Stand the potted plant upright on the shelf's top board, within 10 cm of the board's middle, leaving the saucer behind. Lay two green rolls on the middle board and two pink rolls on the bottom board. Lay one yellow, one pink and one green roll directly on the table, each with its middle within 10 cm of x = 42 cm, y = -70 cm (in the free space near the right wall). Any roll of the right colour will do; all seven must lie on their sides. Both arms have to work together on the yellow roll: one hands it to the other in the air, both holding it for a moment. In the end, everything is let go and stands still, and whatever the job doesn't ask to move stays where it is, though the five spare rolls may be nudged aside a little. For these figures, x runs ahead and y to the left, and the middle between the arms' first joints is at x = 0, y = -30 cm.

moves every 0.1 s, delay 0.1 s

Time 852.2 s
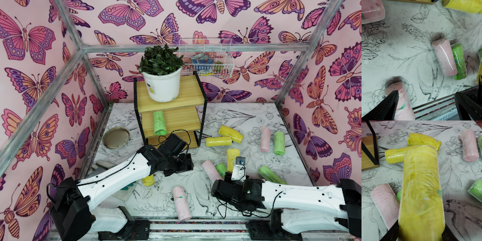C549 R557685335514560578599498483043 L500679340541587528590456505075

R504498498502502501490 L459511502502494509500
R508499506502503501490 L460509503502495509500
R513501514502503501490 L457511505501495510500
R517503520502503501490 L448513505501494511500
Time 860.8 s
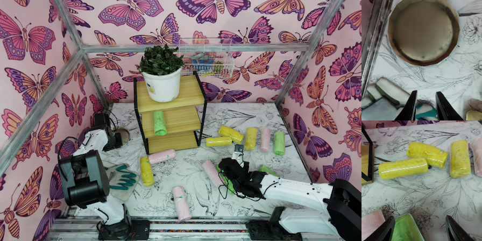C549 R556690351508557582599500490068 L414692376488592537595500531024

R490500478502501498500
R487499477502501498500
R478499471502498498500
R487499479
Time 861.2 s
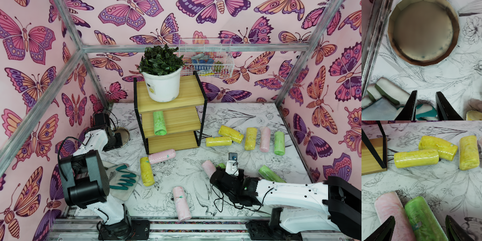C549 R548690343503557582600500496068 L414692376488592537595500531024

R490500480503501498500 L499504499
R488500477503500498500 L498509499
R480499471504498498500 L497513500499501499500
R488499479503499498500 L497510501
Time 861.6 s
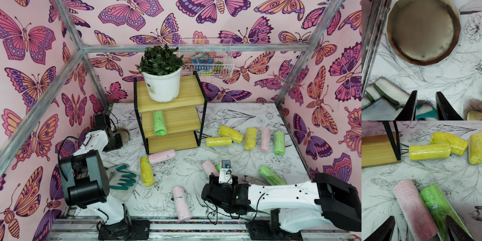C549 R539691334499556583600501501068 L414694375488592536595500531024

R491498480504500498500 L495514503
R489498478504499497500 L495518502500501499500
R481498472504497496500 L495523503499501499500
R488499480504498497500 L496517503
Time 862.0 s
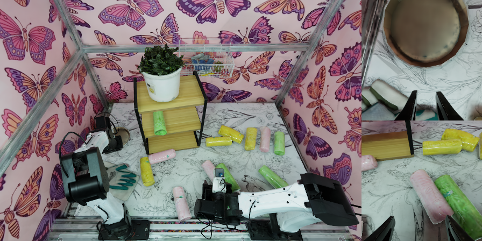C549 R531691326494555583600502505068 L413700375488593534595500532024

R491498482504499497500 L497515505
R490498480505498496500 L497514505
R482498474505496496500 L497518505501502499500
R488498480505497496500 L498515504
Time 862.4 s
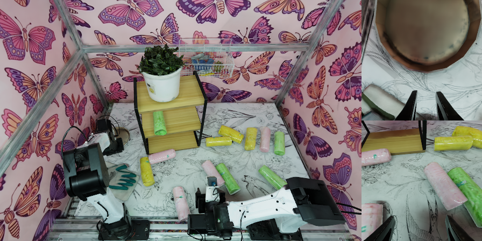C549 R523691318490554584599503510068 L413705376488594533595501531024

R490498482505497496500 L498511505
R489497481506497496500 L498508507
R482498475506495496500 L497509507
R488498481506496495500 L498508505
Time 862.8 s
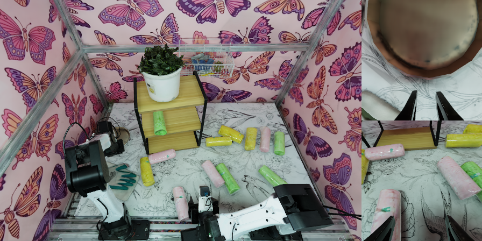C549 R516691311486553584599504514068 L412708377488593533595501531024

R490498483506496495500 L498506506
R491497484506497495500 L497503508
R488497483506496495500 L497501509
R492498486506496495500 L497499509
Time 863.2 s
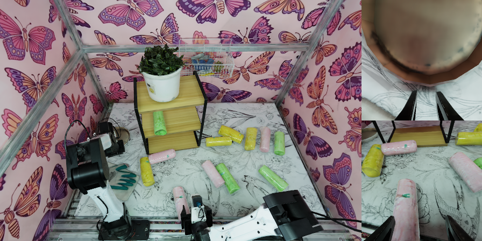C549 R509691303481552584598505519068 L412711377488594532595501531024

R497498491506497494500 L496495513
R499498494506498494500 L495494514
R498499493506498494500 L495494514
R499499494506498495500 L496495512
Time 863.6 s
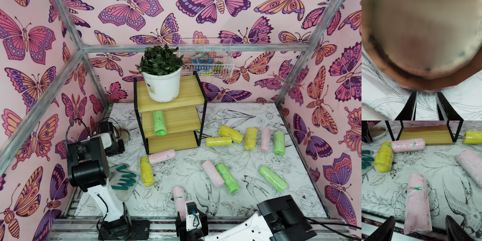C549 R504690298478551583597506522068 L411712379488594533595501531024

R501499496506498495500 L497495510
R503499499506498495500 L497495508
R503499500506498494500 L497495509
R502499499506498494500 L496496511
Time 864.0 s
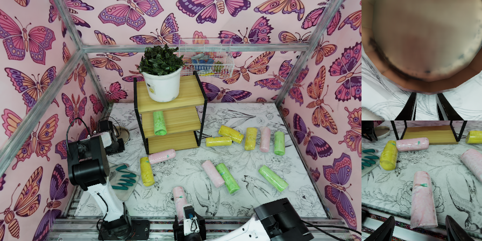C549 R503690296477550583597506523068 L411712381488594533595501531024

R500499497506498494500 L496496513
R502499498506498494500 L496496511
R505499501505498494500 L498496507
R507499503505499494500 L498496504
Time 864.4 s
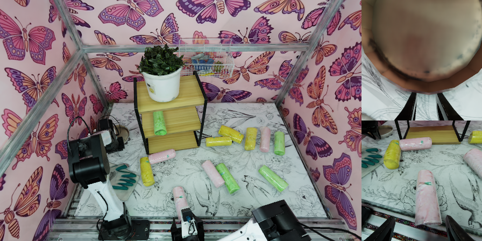C549 R501690294476550583597505525068 L410711383488593534595501531024

R507499504505499494500 L499497503
R507499504505499495500 L499497503
R507499504505499495500 L499497503
R507499504505499495500 L499497503
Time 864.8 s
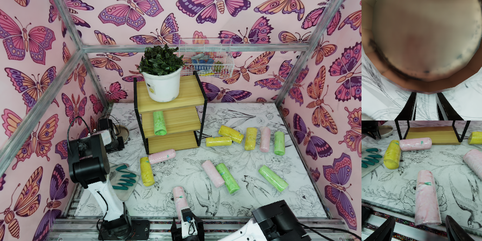C549 R501690295476549584597504525068 L410711384488593534595501531024

R506501503504499496500 L500498502
R505502502503500496500
R503503501502500497500
R503503500
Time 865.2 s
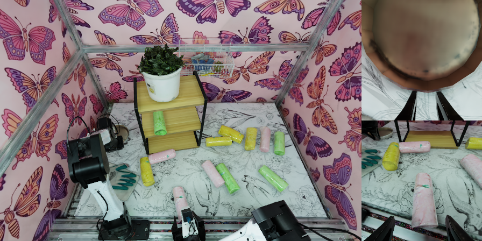C549 R502690295477547585597500526068 L410710384489593534595500530024

hold
hold
hold
hold
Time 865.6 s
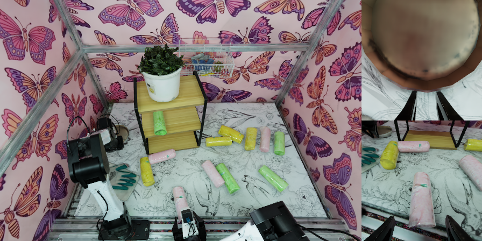C549 R503690295478547586597498526068 L410711384490593534595500530024

hold
R499500500499500501513 L501494497
R499500500499500501513 L502488494
R499508504499500501507 L504477488
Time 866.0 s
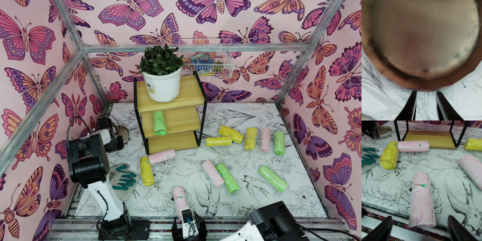C549 R503690295478547586597499526077 L410711384490594533595500530024

R499516507 L505464484
R498527511499499501500 L506455482
R495531512 L506457482
R493531512 L506467482
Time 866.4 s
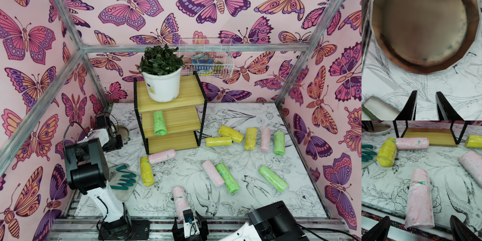C549 R504696297478547585597498526081 L411700380489593535595500530024

R491523508 L505479485
R490518506 L504483488
R491515505 L503482491
R493516506 L502479493
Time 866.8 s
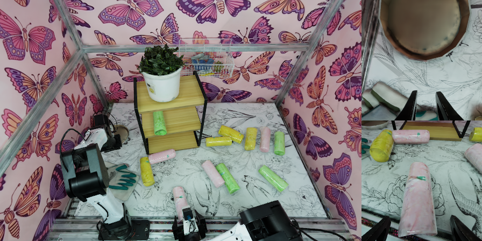C549 R503703299477548585596500527081 L413697376491594532595500530024

R495515506 L501478495503499501500
R495513506 L501479496503499502500
R496510505 L500483497
R496509505 L500484497
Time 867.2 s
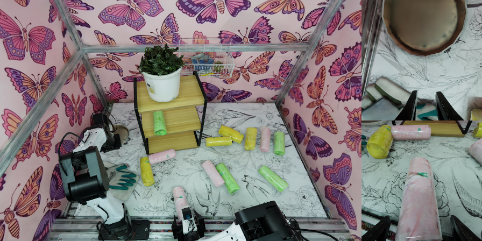C549 R502706300477548585596500527081 L413694375490594532595500530024

R497510505 L501483497
R497510506 L501482497
R497508505 L501483498503499501500
R497506504 L500485499503499501500
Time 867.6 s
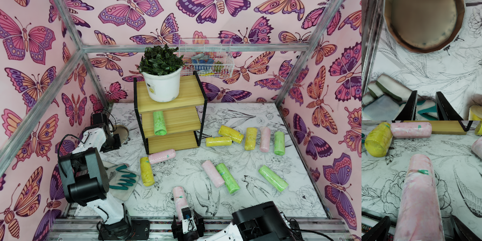C549 R502709301476548585596500527081 L413693374491594532595500530024

R497503503 L500488499
R498503503 L500489499503499501500
R498502503 L500488500503499502500
R498502503 L499488500503499502500
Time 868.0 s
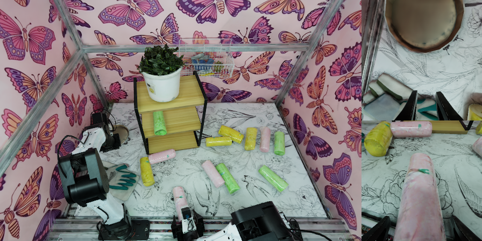C549 R502709301476548585596500527081 L413692374491594532595500530024

R499502503 L500490500503500501500
R500502502 L500494500
hold
hold
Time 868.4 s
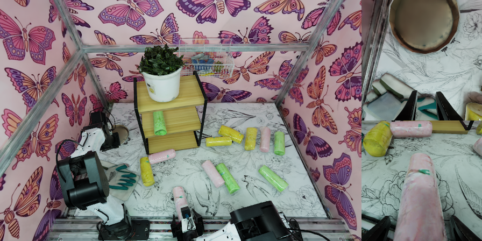C549 R501709302476547585596500527081 L413689374490593534595500530024

hold
hold
R500500500500500500460 L500501500499500500540
R500500500500500500460 L500501500499500500540
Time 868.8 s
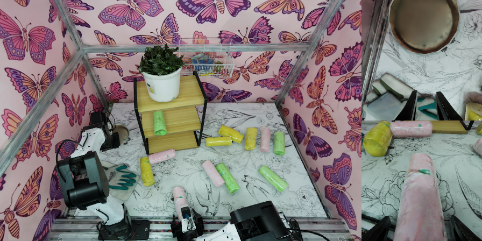C549 R501709302476547585596500527063 L413689374490593534595500530042

R500500500500500500460 L500501500499500500528
R500500500500500500460 L500501501500500500507
R500500500500500500461
R500500500500500500461
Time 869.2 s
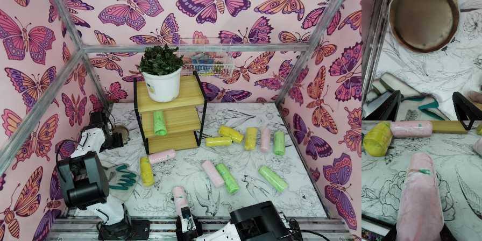C549 R501710302476547585596500527041 L413689373490593534595500530069

R500500500500500499461
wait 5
R500491501
R500482502
R499470510500499501490
R497458516500498502490
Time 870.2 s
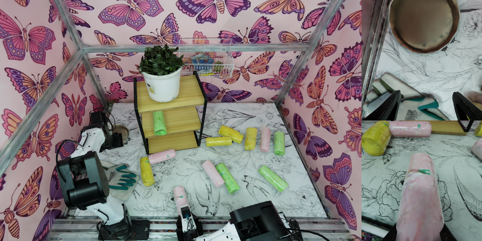C549 R502709303478547585596497527041 L413689374490593534595500530069

R496456527500497504490
R496463534500495505490
R495477528500495504490
R491482528500494504490
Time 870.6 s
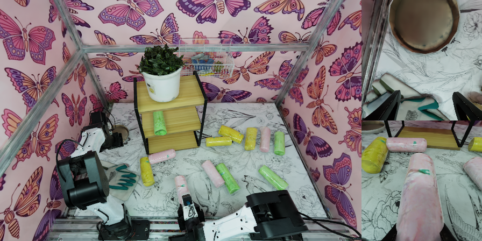C549 R505699314479546586596494527041 L413689374490593534595500530069

R486482528500492506490
R487480530499491507490
R486477536500491509490
R481475536500490510490
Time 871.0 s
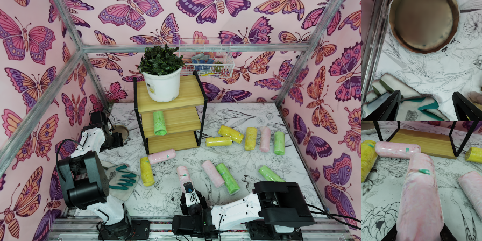C549 R507698326478546586595490530041 L413689374490593534595500530069

R480475537501489511490
R479475538501489511490
R479474538502488512490
R478473538503487513490
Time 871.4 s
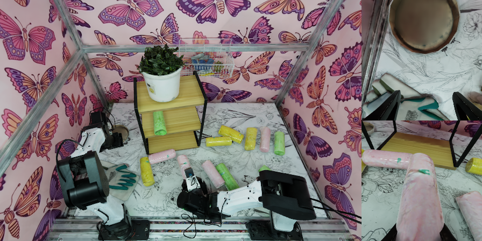C549 R508697338476546585594489532041 L413689374490593534595500530069

R479474538503486513490
R479475539504486514490
R478477539505486513490
R479485538505485513490
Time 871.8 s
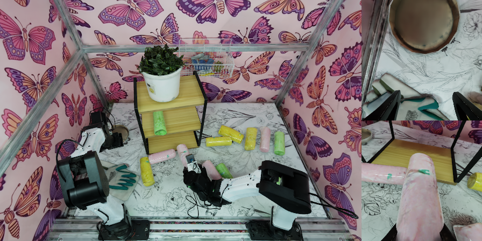C549 R509695355470545584592492537041 L413689374490593534595500530069

R479491537506484512490
R478490535506484513490
R477489535508484514490
R475488535509483515490
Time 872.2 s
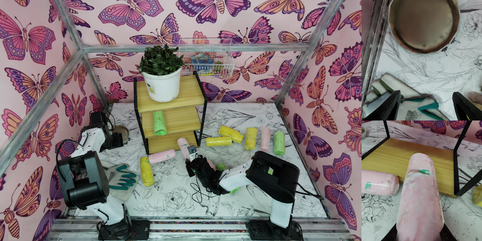C549 R511703367465546581590492544041 L413689374490593534595500530069

R473481528510485516490
R470481527509486515490
R470486523507488513490
R471489524506489512490
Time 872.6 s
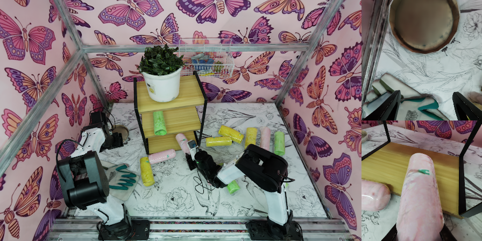C549 R508705376457541580587494550041 L413689374490593534595500530069

R476486518506491511490
R477483514506492510490
R476483511505493509490
R476484511505494509490
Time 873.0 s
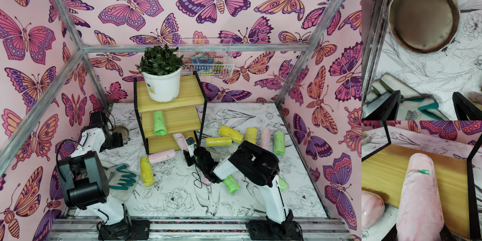C549 R505707381453540579585496552041 L413689374490593534595500530069

R478484511505494508490
R481487510504495507490
R485489506503495507490
R485490505503495506490
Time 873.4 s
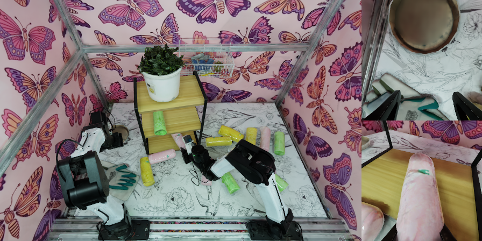C549 R502707385452537579585497553041 L413689374490593534595499530069

R485492505503495506490
R485492506503495506490
R486492504502495506490
R488492501502495505490
